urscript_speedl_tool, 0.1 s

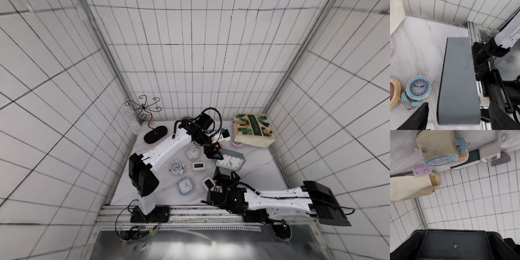R 166 629 248, 8 26 96, -96 -25 15, 85. L 131 531 296, 73 63 -24, -5 -31 -95, 71. Camera 800, 0 76 65, 100 0 0

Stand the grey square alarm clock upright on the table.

speedl(in_tool([0.001, -0.003, 0.004, 0.00, 0.00, 0.00]), a=5) # right
rq_move(137) # right
speedl(in_tool([0.003, 0.000, 0.035, 0.00, 0.00, 0.00]), a=5) # left
rq_move(62) # left
